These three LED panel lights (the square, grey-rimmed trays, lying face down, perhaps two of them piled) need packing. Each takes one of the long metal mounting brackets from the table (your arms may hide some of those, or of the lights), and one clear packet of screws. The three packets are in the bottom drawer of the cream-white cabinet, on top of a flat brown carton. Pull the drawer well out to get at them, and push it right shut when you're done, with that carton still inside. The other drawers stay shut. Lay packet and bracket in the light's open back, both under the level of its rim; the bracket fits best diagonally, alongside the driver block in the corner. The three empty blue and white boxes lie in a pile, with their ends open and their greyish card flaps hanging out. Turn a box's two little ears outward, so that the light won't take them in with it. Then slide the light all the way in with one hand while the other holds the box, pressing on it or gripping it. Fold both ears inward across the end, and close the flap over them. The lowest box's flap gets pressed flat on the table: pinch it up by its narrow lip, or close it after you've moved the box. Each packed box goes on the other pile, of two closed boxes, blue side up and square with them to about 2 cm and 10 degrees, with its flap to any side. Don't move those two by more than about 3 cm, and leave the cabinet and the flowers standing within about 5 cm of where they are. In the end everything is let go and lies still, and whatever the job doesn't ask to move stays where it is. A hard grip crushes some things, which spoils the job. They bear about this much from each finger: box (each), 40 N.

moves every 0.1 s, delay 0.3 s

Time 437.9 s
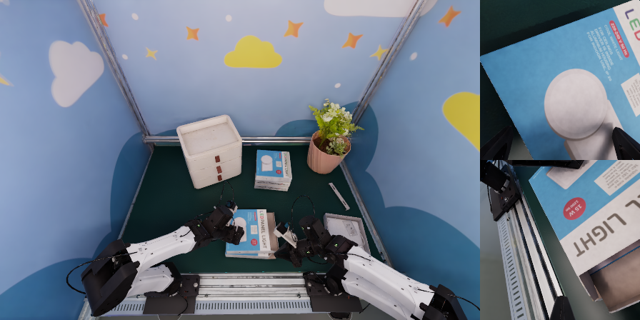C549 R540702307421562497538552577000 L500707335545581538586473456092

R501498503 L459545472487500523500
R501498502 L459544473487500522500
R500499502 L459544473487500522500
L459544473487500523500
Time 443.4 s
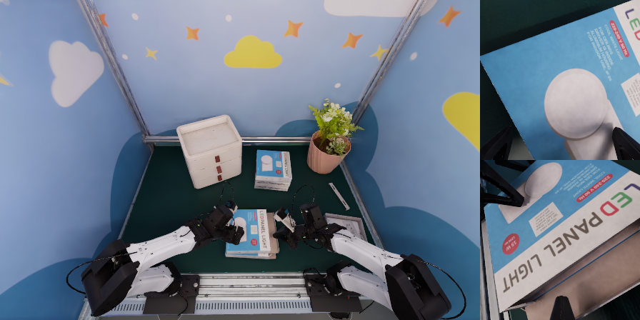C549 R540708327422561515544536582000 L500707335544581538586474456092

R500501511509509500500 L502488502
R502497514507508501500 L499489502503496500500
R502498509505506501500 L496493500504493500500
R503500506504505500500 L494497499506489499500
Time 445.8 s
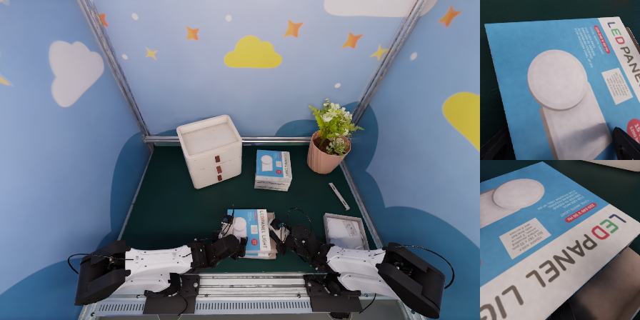C549 R536712332431552551560501580000 L503707327542566562591472468092

R476471498505491511500 L536471494501508484500
R476471498505491511500 L536471494501508484500
R476471498505491511500 L536471494501508484500
R476470498505491511500 L536471494501508484500
R475468498506491512500 L540465494502508482500
R474465498506490512500 L544458495503507480500
R477463496504491510500 L541453494502507482500
R480460493502491507500 L538448493502508483500
R480449495502489508500 L540436498503508482500
R479440500502488509500 L542429501503508480500
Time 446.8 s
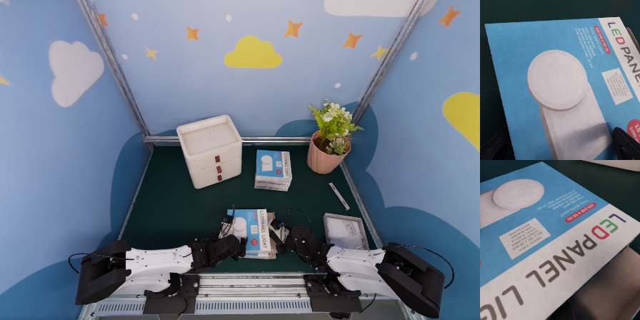C549 R536712332431552551560501580000 L504706327541567562591473468092

R478449500503488509500 L541437501503509481500
R484447511504486510500 L550436514504511481500
R483457506504484509500 L549445510504512481500
R487447516506483510500 L557438520505514480500
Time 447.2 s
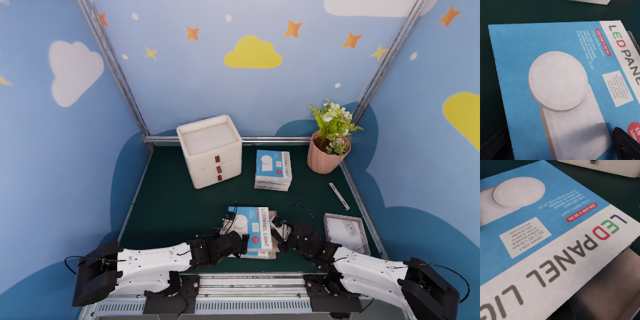C549 R537703333432552551561502579000 L505698329540567563592473470093

R482454507507482509500 L551448511505514481500
R486453513507483509500 L554445516505514482500
R489454515507483508500 L555444519505514482500
R486457511506484509500 L553448514505514482500
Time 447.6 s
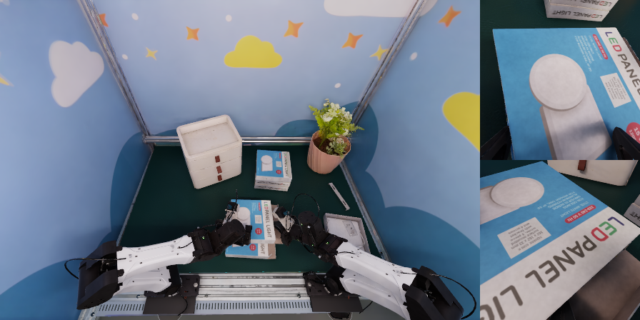C549 R540697341431552551561503579000 L508691337540566564592473470093

R486457510507484508500 L553447514505514482500
R487459512506483508500 L553448515505515483500
R492456520505484508500 L558445522505515483500
R488459513506484508500 L553449515505515482500
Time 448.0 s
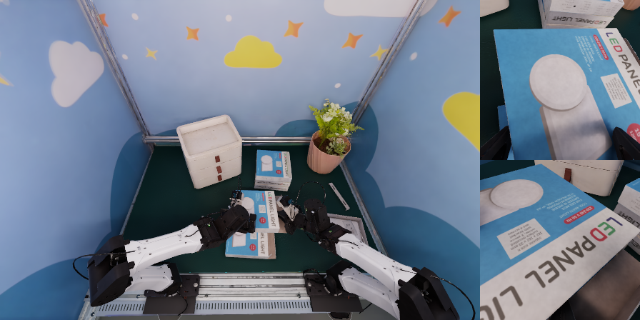C549 R544692348432552552562503579000 L512686344540566564592473471093

R487461510506483508500 L552451512505516483500
R488466512505484507500 L553455514505517484500
R492466522504485507500 L557454523505517484500
R492466526505486507500 L558455526506518484500
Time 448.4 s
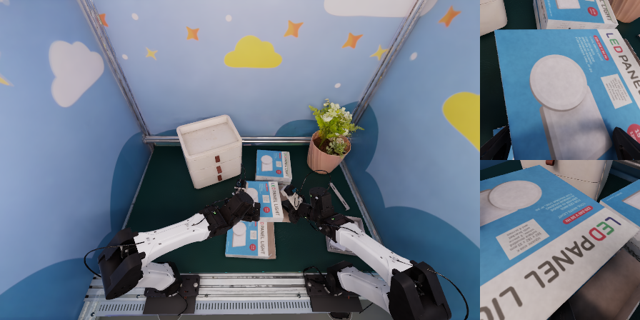C549 R547687356432551553562502578000 L515681352540565565592473471093

R492469527505486508500 L557458527506519484500
R491474527505486508500 L557461528506519485500
R490477526504486507500 L557464525506520486500
R490478527504486507500 L557466526506520486500
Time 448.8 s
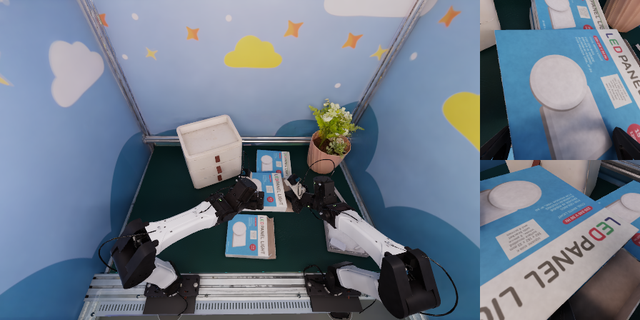C549 R552683368433551554564503577000 L520677364541565564591472470093

R489479528505486507500 L556467527506520486500
R488480526505486507500 L556468525506520486500
R488482527504486507500 L556470525506520487500
R488481528504486508500 L556471525506520487500
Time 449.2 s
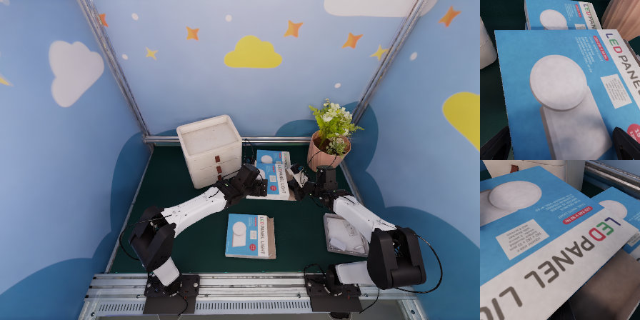C549 R557683380434551555566503575000 L525676377542565563591472469093

R487481527504486508500 L556471522506520487500
R486482527504486508500 L557473521505520488500
R486483528503486507500 L557476521504520489500
R485483526503486507500 L556477518504520489500
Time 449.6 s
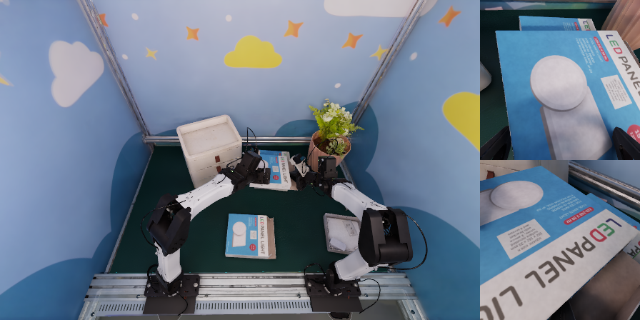C549 R562683393435551557567502574000 L529676391544564563590472466093

R484487525503486507500 L557481517504521488500
R483492524502486508500 L557484516504521489500
R481492517502486508500 L555484509504521489500
R477498508502486508500 L552490498504520489500
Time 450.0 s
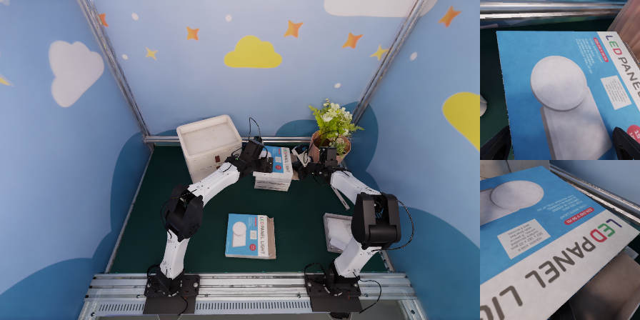C549 R566682406436550558568501573000 L533675405545564562589472464093

R474502499503485508500 L549496487504519489500
R472505496504485508500 L547499483504518488500
R473508495504485507500 L547502482504518488500
R473508493504485507500 L548504481504518488500
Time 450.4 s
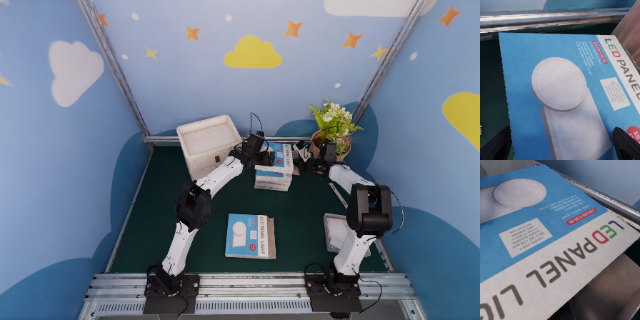C549 R568686413436551558569503573000 L536678413546564561588472462093

R473507491504486507500 L547500482504518488500
R479503494503489506500 L537505484502514492500
R486503496502492504500 L527513487499511495500
R488503497500492503500 L524514488498509496500
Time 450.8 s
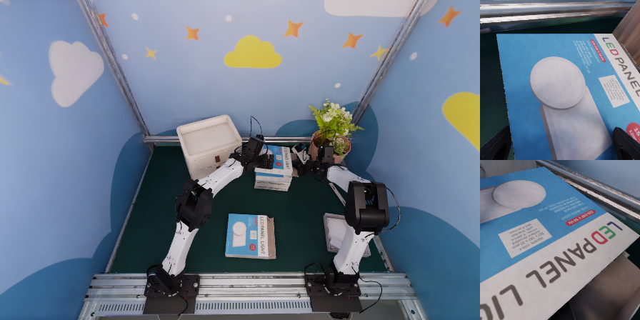C549 R568691413436551558568503573000 L536684412546565561588472462093

R495503499500495501500 L514515492498506499500
R502502502501498499500 L503517497498502502500
R512498511504502496500 L504517497
R521494518508506494500 L505519497
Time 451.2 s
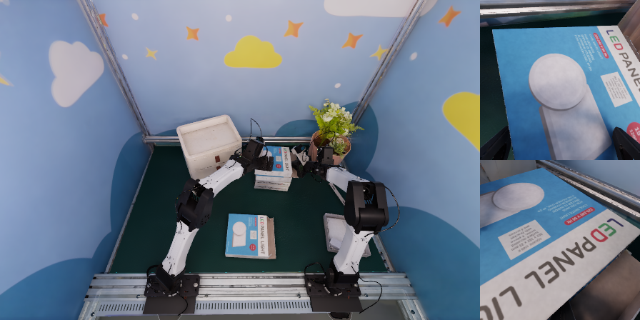C549 R568692414436551558568502573000 L536686412546566559588472462093

R522491509502503496500 L505519497
R521491498495499499500 L505518497
R523485493492496500500 L505517497
R522482490491494501500 L505517496
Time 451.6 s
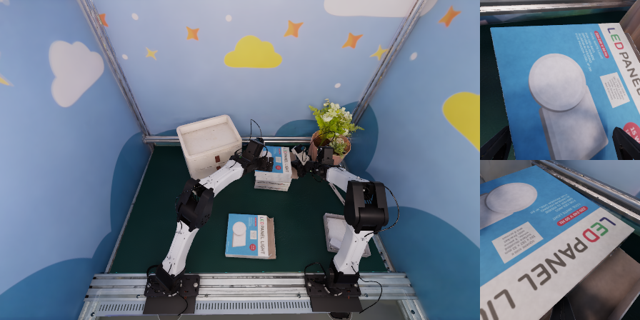C549 R570692415439551561570498571000 L536687412546566559588472462093

R518486485494494501500 L505517496
R516493480496495501500 L505517497
R515501474496496500500 L505512496
R515498471497497500500 L504506496
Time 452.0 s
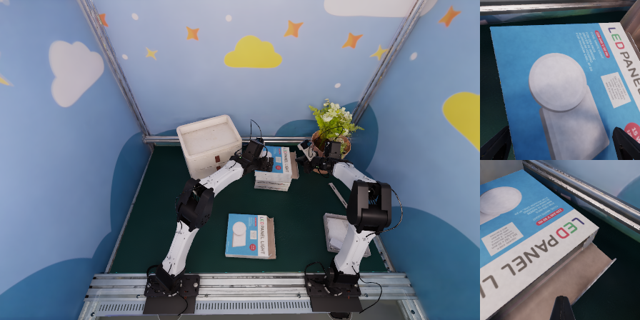C549 R578686416440554559570499571000 L536687412546566560588472462093

R513502475497497499500 L504501496
R510507480498498499500 L504497496
R509514484497498500500 L504497496
R509518485497498499500 L504497496
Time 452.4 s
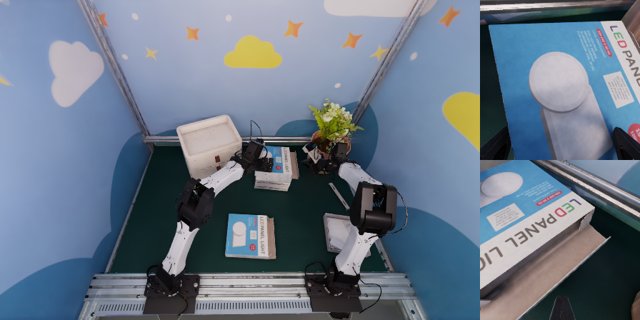C549 R583688410442557557570500571000 L536688412546566560588472462093

R508516493 L503498496
R505517500 L504498496
R502521504 L504498496
R501526505499499500500 L503498496
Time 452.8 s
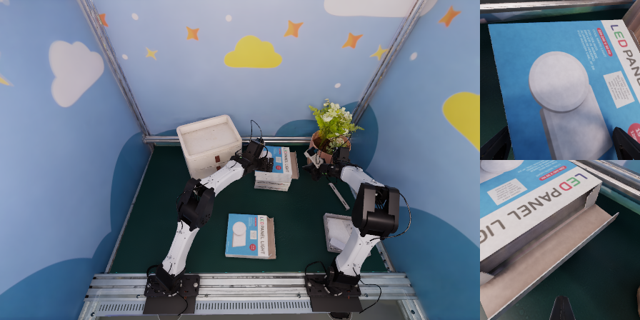C549 R585693407442560555570502572000 L536688412546566559588473462093

R502526502497499500500 L503498496
R500522504497499500500 L503498498
R497516506 L503498498
R495514507 L502498499
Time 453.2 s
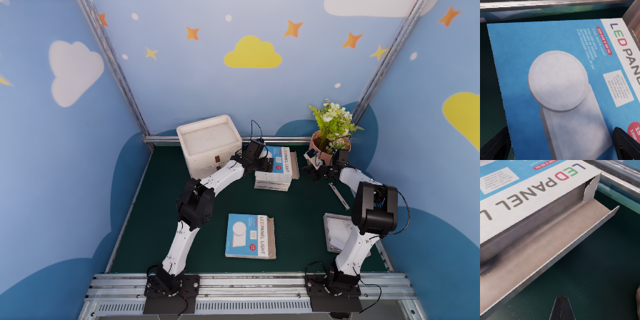C549 R586698408443560556570500571000 L536688411546567558588473461093

R494512508 L502498500
R494509509
R495507510
R496505511
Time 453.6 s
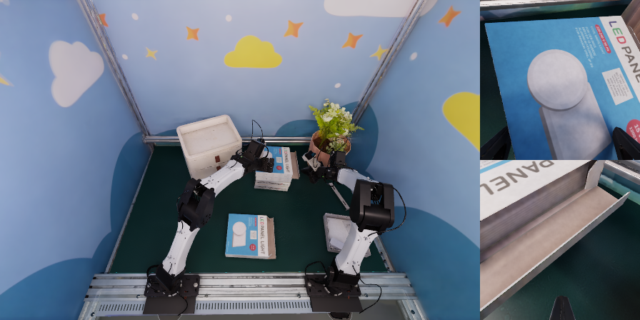C549 R584702410443561555569500572000 L536688411546568557588473461093

R496505510
R498504507
R499503505
R499503504
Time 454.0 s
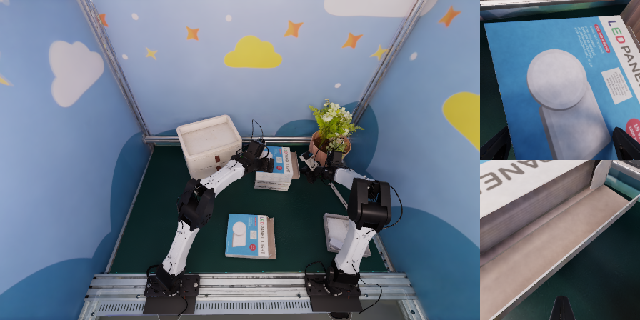C549 R583703411443561555569500572000 L537688411546568557588473461093

R499502504
R499503503
R499503503
R499503502
R499502500
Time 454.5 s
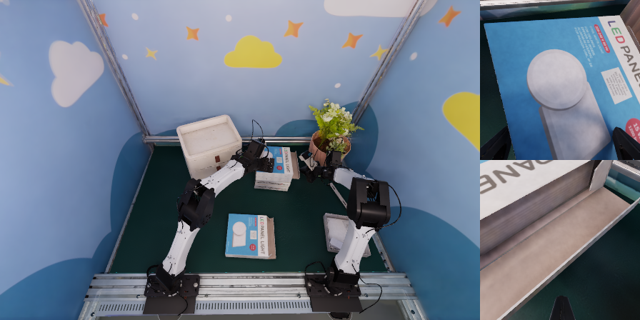C549 R583703412443560556570499572000 L537688411546568557588473461093

R499501498
R499500497
R499500498
hold
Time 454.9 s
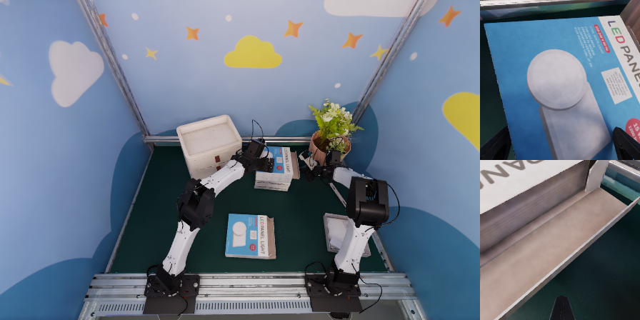C549 R583704413443561555570500572000 L537688411546568557588473461093

hold
hold
hold
hold
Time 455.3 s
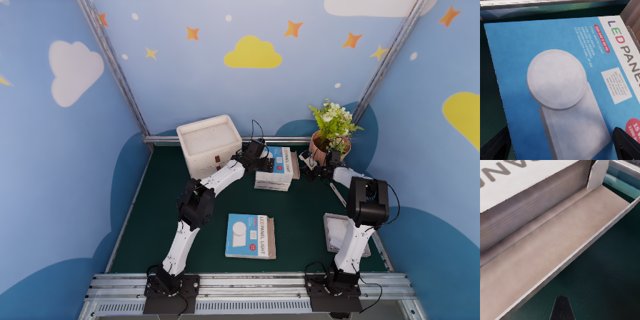C549 R583704413443561555569501572000 L537688411546568557588473461093

hold
hold
R496501496498499502500 L498501509
R492502491496498503500 L497502517
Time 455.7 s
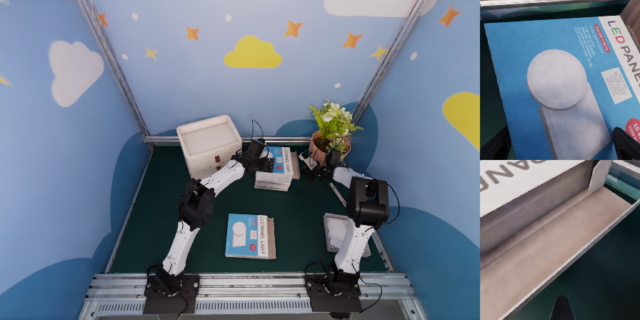C549 R582704413442561554569501572000 L537688411546568557588473461093

R486501489495496505500 L497503516
R482499487495494507500 L493505510
R485492497502495505500 L491506503
R488486506509496503500 L491506502499500503500
R489480514514496502500 L491507501499500503500
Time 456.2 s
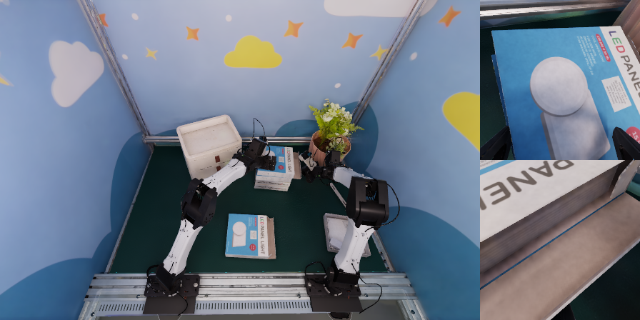C549 R580704411439560551567506574000 L540687414549565558587471459093

R490476520519496501500 L492507501498500503500
R490472522521496500500 L493506501
R491469523523496500500 L494506500
R490471518521495500500 L495505501
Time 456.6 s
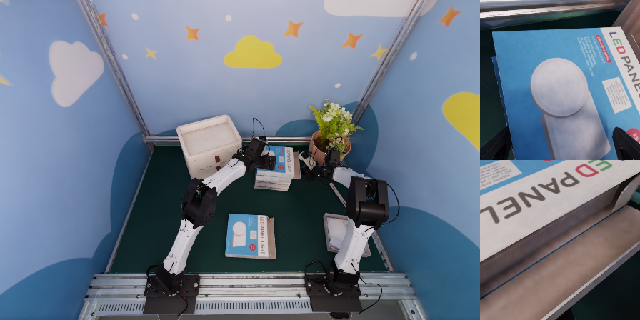C549 R580701413437555554566501575000 L539687414549565558586472458093

R489473513518495501500 L497503501
R487479506513494502500 L498502501
R485484500509493503500
R485490496505493503500
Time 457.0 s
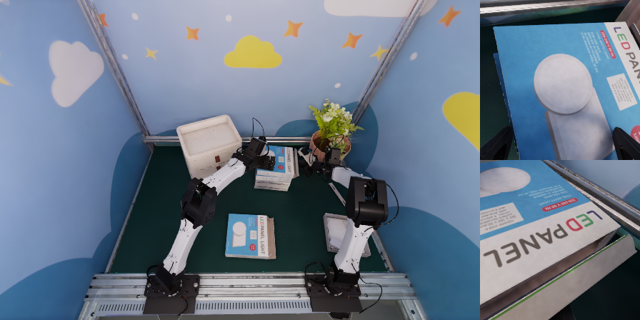C549 R578694419435545561563488577000 L538688414548567556587472459093

R483493493503493504500
R485495494502495503500 L500501500
R487497495502496502500 L501501500
R486497494502496502500 L507498498501502498500
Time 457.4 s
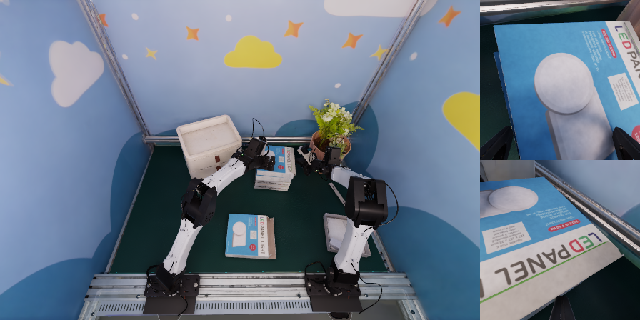C549 R575691419430540560560486579000 L538688414548567556587472459093

R483496492502494503500 L513496495501504496500
R483496492501494503500 L513496495501504496500
R483495492501494503500 L516493495502504496500
R483495491502494503500 L517491496502505495500
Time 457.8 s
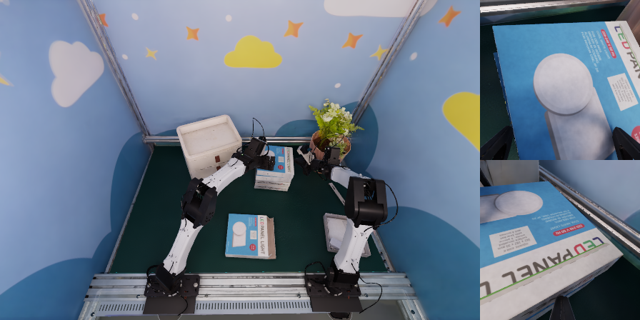C549 R574691419429539559559486580000 L538688414548567556587472459093

R483494491502493504500 L519489496502506494500
R482493491502493504500 L521487495503506493500
R481492490502492504500 L524485494503507493500
R481491490502492504500 L526484493503508492500
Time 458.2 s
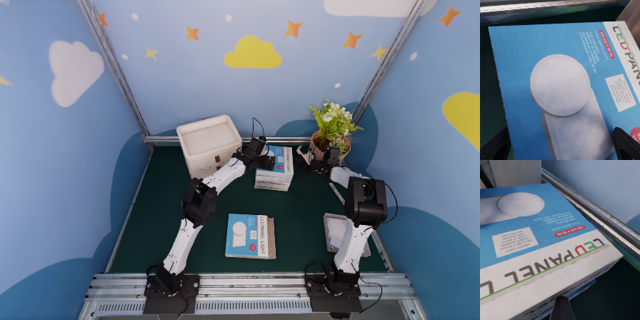C549 R573691419429539558558486580000 L538688414548567556587472459093

R481491490502492504500 L528483492504508492500
R482491490502492504500 L530483491504509491500
R482491490502492504500 L530483491504509491500
R482491490502492504500 L530483491504509491500
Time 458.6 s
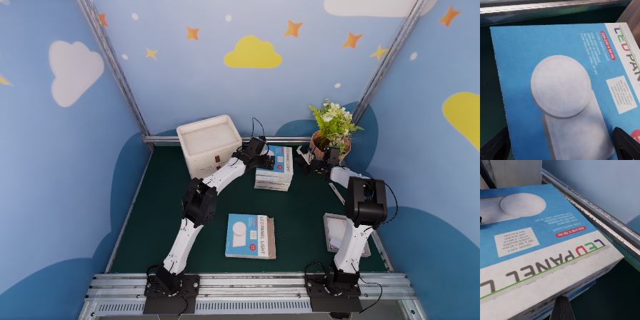C549 R573690418428538558558486580000 L538688415548567556587472459093

R482491490502492504500 L529483491504509491500
R482491490502492504500 L530483490504509491500
R482492490502492504500 L529483490504509491500
R482492490502492504500 L529483491503509492500
R482492490502492504500 L528483491503509492500
R482492490502492504500 L528483491503509492500
R481492490502492504500 L526484489503509492500
R481492490502492504500 L526484488503509492500
R486494492502494503500 L518488492502506494500
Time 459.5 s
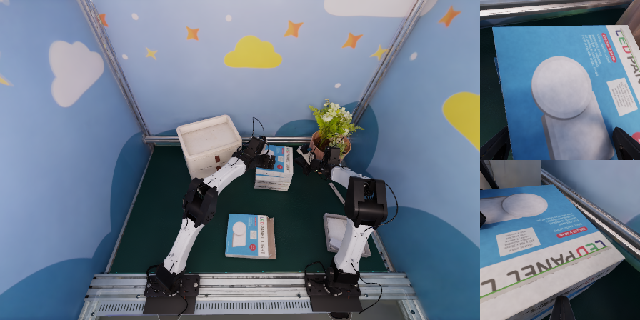C549 R574690418428538558558486580000 L539688416548567557587472459093

R491495495501496502500 L511492495501504496500
R496497497501498501500 L503496499501502498500
R501499499500500500500 L495499502500499500500
R507497497 L494494509504496501500
R514496496 L493489516508493501500
R515492492 L493485514507493501500
R513488490 L493482510506494501500
R513479482 L492472504504495502500
R511469474502502498500 L490464499502496503500
R511466464501503498500 L490462491502496502500
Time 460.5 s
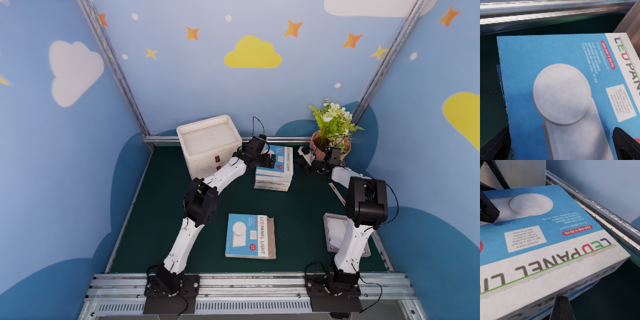C549 R574691416426538555556490582000 L539686418548564560587473459093

R511469461499504498500 L488469485501496503500
R511486458493506497500 L482484472498495504500
R511501457489508497500 L477482464499495504500
R511513455485510496500 L472483460500495503500
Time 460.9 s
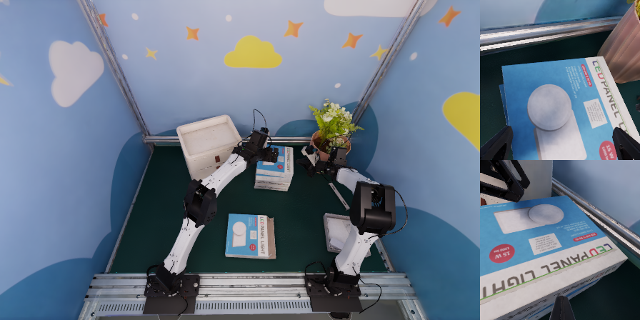C549 R575681408426537556556489582000 L542675417550560562586473457093

R512518455483513495500 L472481463502496501500
R513518456483514495500 L470490467502496500500
R512517457482515495500 L469500470500496501500
R512514471486513495500 L475500482501496501500
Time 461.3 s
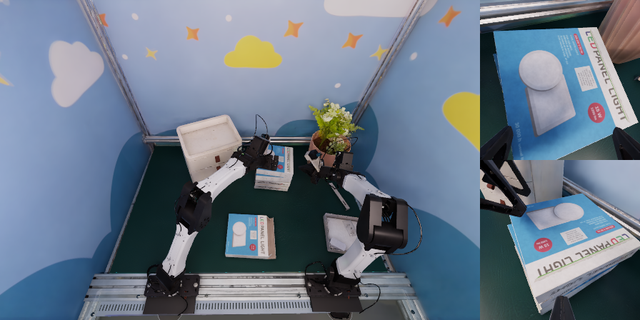C549 R575681394428543554559498581000 L538676403548566558586475457093

R510516471485513495500 L477501480500497501500
R509519467483515495500 L476502476500498501500
R507518471486513495500 L477500479500497501500
R503516469485513495500 L477499477500498501500
